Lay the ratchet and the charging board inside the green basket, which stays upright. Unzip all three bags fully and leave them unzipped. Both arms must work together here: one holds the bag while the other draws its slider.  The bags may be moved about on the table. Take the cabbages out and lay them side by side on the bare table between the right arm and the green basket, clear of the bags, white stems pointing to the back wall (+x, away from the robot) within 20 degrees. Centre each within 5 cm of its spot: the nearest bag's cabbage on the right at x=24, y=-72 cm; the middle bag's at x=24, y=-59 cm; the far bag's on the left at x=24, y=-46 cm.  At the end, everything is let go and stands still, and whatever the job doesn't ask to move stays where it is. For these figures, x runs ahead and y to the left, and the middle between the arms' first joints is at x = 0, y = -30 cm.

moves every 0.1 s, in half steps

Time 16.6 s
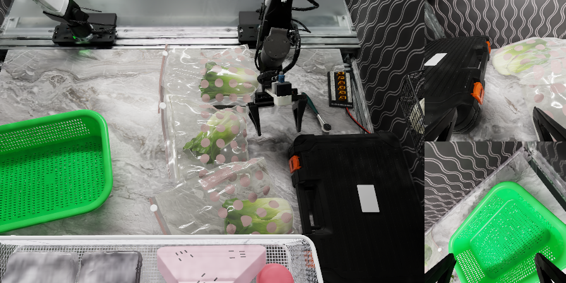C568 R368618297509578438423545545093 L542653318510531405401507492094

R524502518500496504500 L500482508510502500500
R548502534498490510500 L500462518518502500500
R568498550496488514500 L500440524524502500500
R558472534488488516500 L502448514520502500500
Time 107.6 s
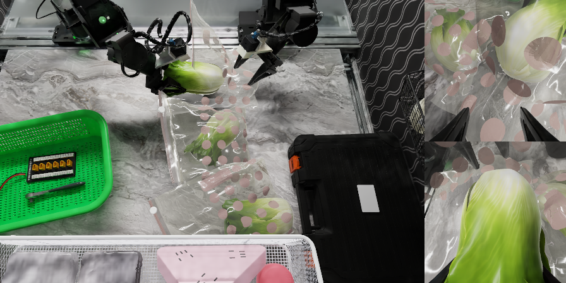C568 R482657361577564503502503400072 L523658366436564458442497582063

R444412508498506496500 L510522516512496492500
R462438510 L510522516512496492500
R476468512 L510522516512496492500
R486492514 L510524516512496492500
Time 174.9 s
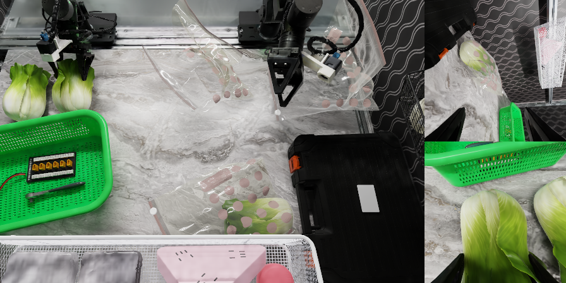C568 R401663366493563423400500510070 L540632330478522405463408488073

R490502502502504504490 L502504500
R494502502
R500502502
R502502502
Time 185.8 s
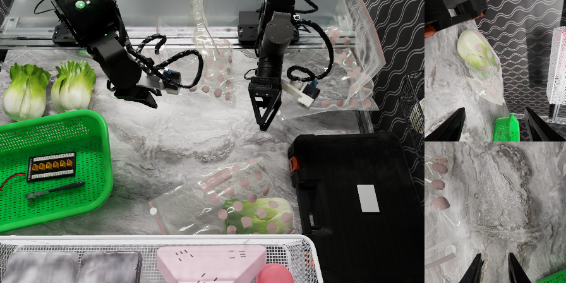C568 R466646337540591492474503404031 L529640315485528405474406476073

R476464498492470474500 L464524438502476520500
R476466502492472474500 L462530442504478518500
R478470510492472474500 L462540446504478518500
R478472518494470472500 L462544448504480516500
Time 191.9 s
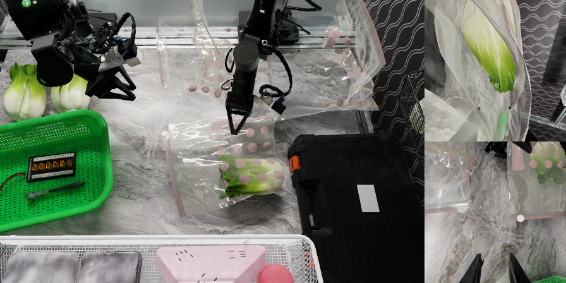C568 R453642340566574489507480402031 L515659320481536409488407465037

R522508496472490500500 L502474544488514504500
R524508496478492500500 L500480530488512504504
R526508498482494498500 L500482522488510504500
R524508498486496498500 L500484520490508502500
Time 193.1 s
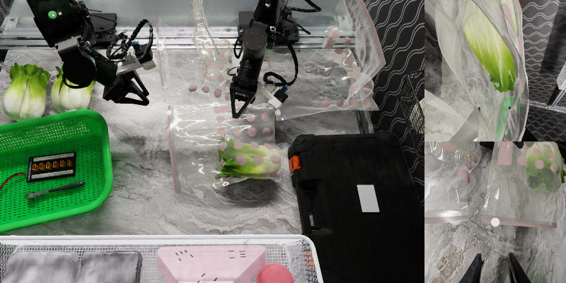C568 R460649340567573484512468406031 L517660332472534410486406469036

R506502502 L500494502
R504502502 L500494502
R504504502 L500494502
R504502504 L500494500
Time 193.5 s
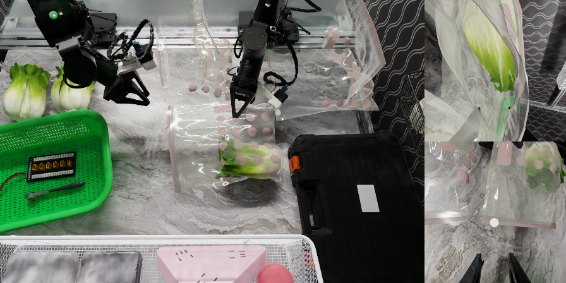C568 R460649340567573484512468406031 L517660332472534410486406469036

L500494500
L500494500
L500494500
L500494498
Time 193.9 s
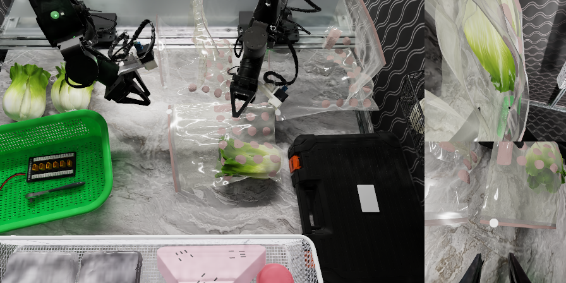C568 R460649340567573484512468406031 L517660332471534410486406469036

L500494498
L500494498
L500494498
L500494496
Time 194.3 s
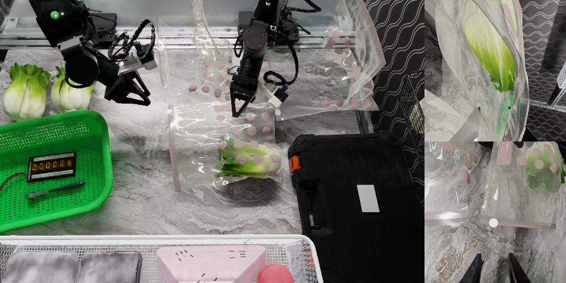C568 R460649340567573484512468406031 L517660332471534410485406469036

L500494496
R518518492504498488500 L500494496
R536534486508496478500 L500496498
R536534488510496478500 L500496498
R534538488512496480500 L500496498
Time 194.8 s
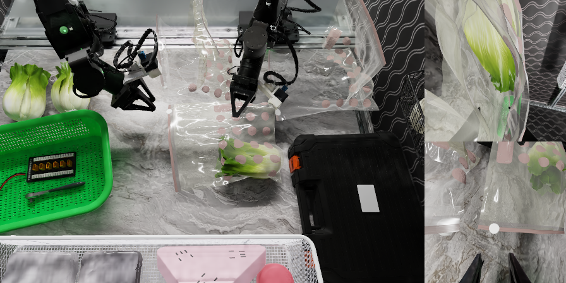C568 R463655339570570486511470405031 L517660332471534410485406469036

R530524488510498480500 L500496498
R530524488510498480500 L500496498
R524526492510498484500 L500496498
R518520496510498486500 L500496498
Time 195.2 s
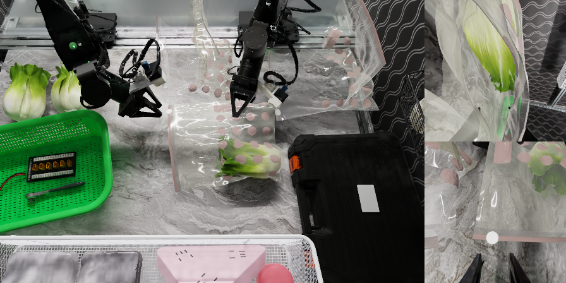C568 R466660338574566489509474404031 L517660332471534410485406469036

R520512498506496488500 L500496498
R520506502506496490500 L500496498
R522508506506496492500 L498496498
R524508508506496494500 L498496498
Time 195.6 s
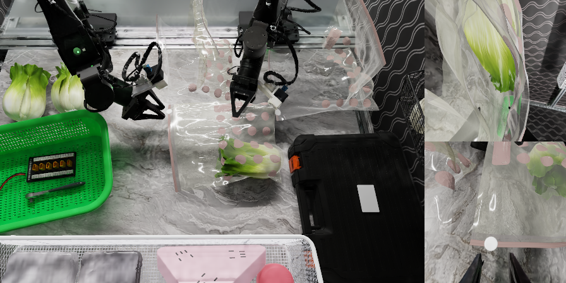C568 R469661337576564490508475403031 L517660332471534410485406469036

R524508508506494494500 L500496498
R520508508504496496500 L498496498
R514504504504496496500 L498496498
R510500502 L498496498
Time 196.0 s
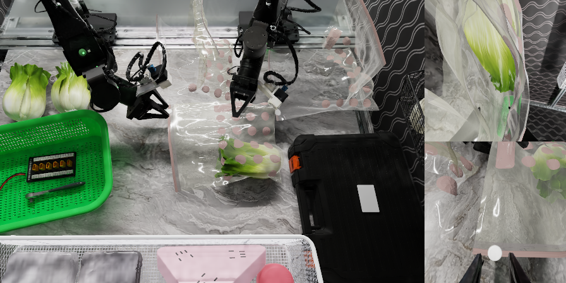C568 R471662338576564492509476403031 L517660332471534410485406469036

R506500500 L498496498
R506502500 L498496498
R506502500 L498496498
R506500500 L498496498
R506496498 L498496498
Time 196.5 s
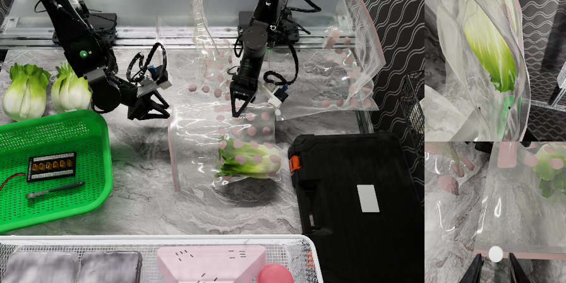C568 R471663339577564493510477403031 L517660332471534410485406470036

R504494496 L500496498
R504494496 L500496498
R502496496
R500498498 L498496498
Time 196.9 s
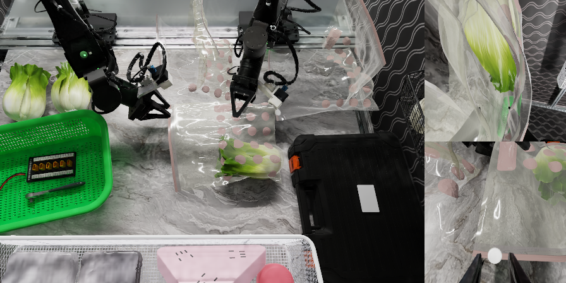C568 R471662339577563494510478403031 L517660332472534410485406470036

hold
hold
hold
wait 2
R500500498500500500495
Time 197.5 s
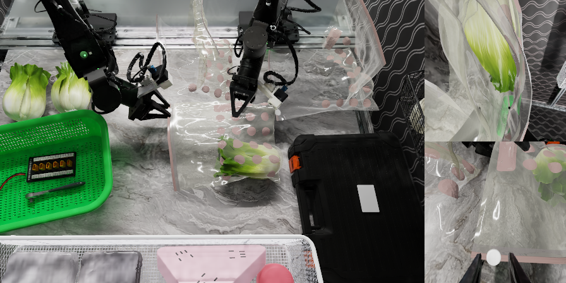C568 R471662339578563494510478403031 L517660332471534410486406469036

R500498498500500500495
R500500498500500500490
R500500500500500500490
R498502502500500500490
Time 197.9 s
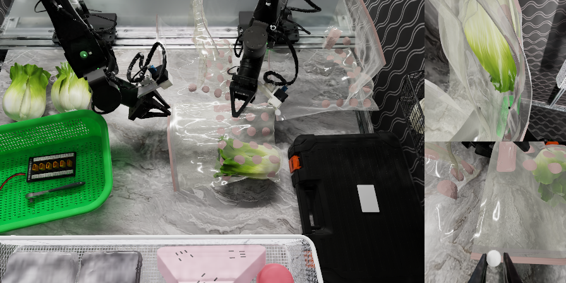C568 R472662338578563494510477403018 L517659332471533410486406470036

R498502502500500500490
R498502502500500500492
R500502502500500500493
R500502502500500500495
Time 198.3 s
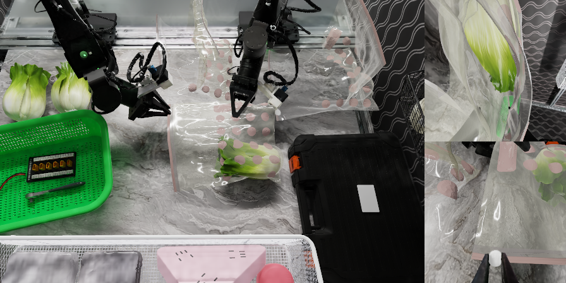C568 R472662338578563494510477403014 L517659332471533410486406470036

R500502502500500500495
R502508476502498502505
R504514452504496502500
R508518428
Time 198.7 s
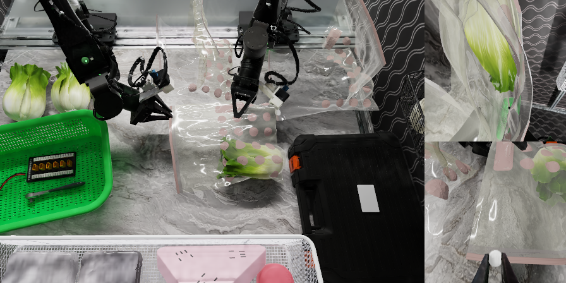C568 R473663334578562496512478403014 L518659332473533410486406469036

R506518416 L496500502
R500514444 L494498502
R500514442502502506500 L494500502
R500516436502502506500 L494500502
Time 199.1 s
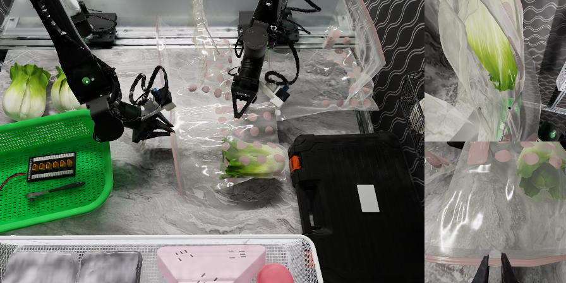C568 R475664323579561497513478403014 L518659332474533409486406470036

R498516444502502506500 L494500502
R498518440502502506500 L494500502
R498518434502502508500 L496500502
R498518446502502508500 L496500502
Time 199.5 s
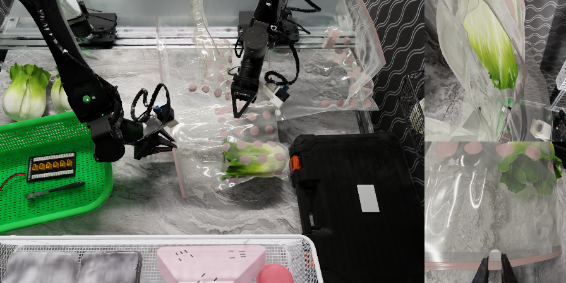C568 R477665313579561497513478403014 L518659332473533410486406470036

R496520440502502506500 L496500502
R496522436502502508500
R494522446502502508500
R492526444504502508500
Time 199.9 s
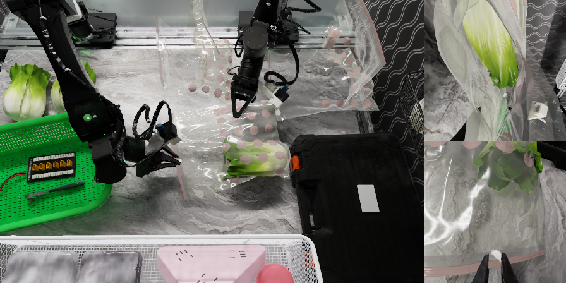C568 R479666304580560497513478403014 L517659332472533410486406470035

R488528448506502510500 L500502502500500500504
R490528446506502510500
R486530454504504510500
R484530466504504510500 L504502500
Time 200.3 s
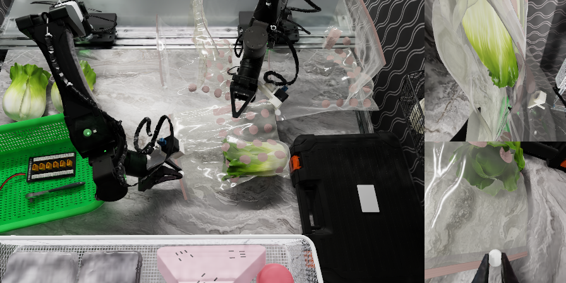C568 R481666296580560498514478404014 L517659332471533410486406470035

R484530468502504510500 L504502500
R482530470502504510500 L504502500
R482530474502504510500 L504502500
R480530476502504510500 L504502500
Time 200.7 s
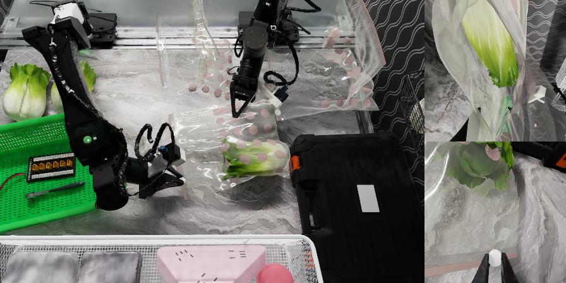C568 R482666291580560497514477404014 L517659332471533410485406470035

R480532478500504510500 L504502500
R480532478500504510500 L504502500
R480532478500504510500 L504502500
R480532482500504510500 L504502500
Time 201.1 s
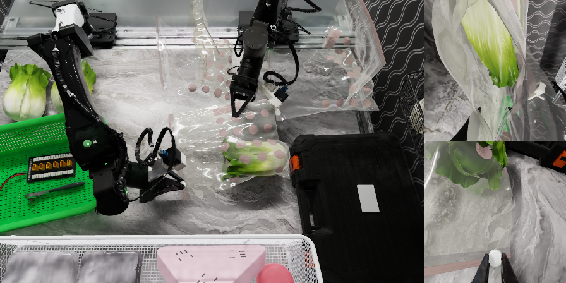C568 R482666289580559497513477404014 L517659332471533410485406471035

R478532488500504510500 L504502500
R478532492502504510500
R478532492502504510500
R478532492502504510500
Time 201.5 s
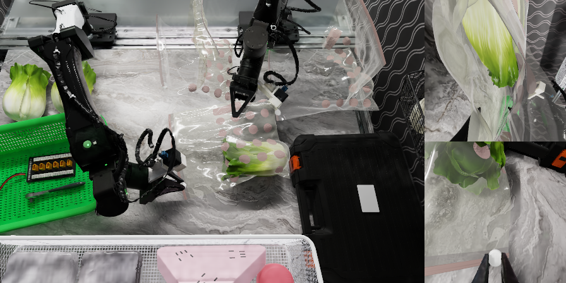C568 R482666288581559497513477404014 L517659332471532410485406471035

R478532492500504510500
R478532492502504510500
R478530494502502510500
R480530494502502510500
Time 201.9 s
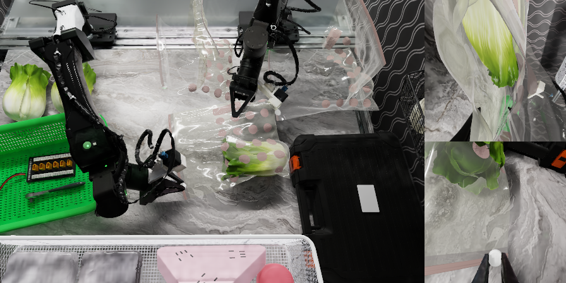C568 R482666288581559497514477404014 L517659332470532410485406471035

R480528496502504510500
R482526498502504510500
R484524498502504508500 L504504500
R486520498502504508500 L504504500
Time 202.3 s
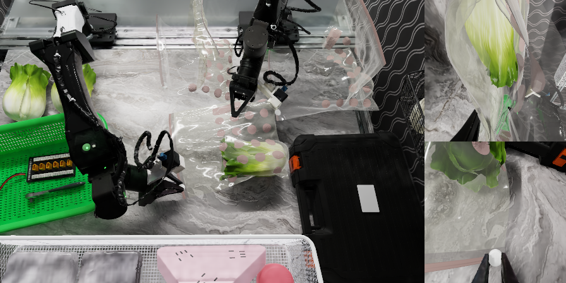C568 R482668287581559497515476404014 L516658332470532410486405472035

R488518498502504508500 L504506500
R490514498502504508500 L504506500
R490514498502506508500 L504506500
R490514498502506508500 L504506500
R490512498502504506500 L504506500
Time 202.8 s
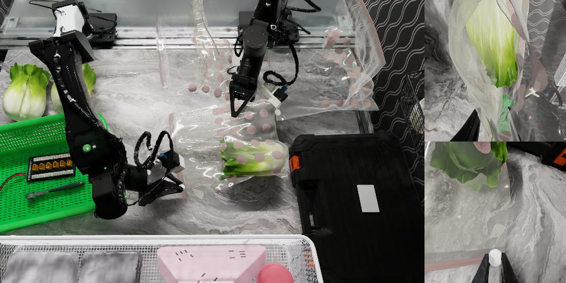C568 R481668288580559497515476404014 L516658332470532410486405472035

R490510498502504506500 L504506500
R490510498502504508500 L504506500
R490510498502506508500 L504506500
R490510498502506506500 L504506500
R490510498502506506500 L504506500
R492510498504504508500 L504506500
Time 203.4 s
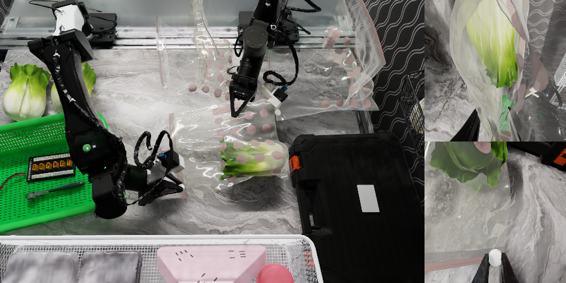C568 R481669288581559497515475404014 L516658332470532410486405472035

R492510496504504508500 L504506500
R492508496502504506500 L504506500
R492510498502504506500 L504506500
R492510498502506506500 L504506502
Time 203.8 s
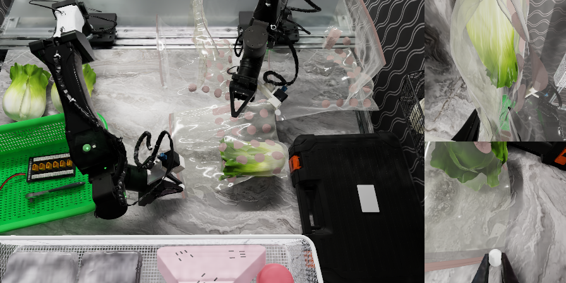C568 R481668288580560497515476404014 L516658332470532410486405471035

R492510498502506506500 L504506502
R492510496502504506526 L504506502502500498490
R492510496502504506526 L504506502
R500500500504502500516 L502504502
